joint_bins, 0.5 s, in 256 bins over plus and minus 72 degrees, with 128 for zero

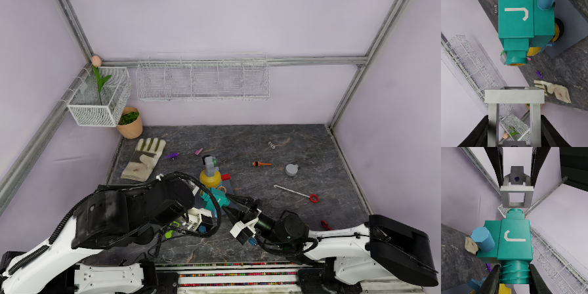R joints 67 79 22 74 5 -53, 169 41 287, 47 83 28, 44 -50 74, 33. L joints -71 58 89 -82 -42 72, 170 163 374, 77 -22 -60, -43 52 -74, 50. Camera -110 67 878, 63 -2 -77, -2 -100 0

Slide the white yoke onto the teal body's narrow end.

128 128 128 128 128 128 0 128 128 128 128 127 128 16
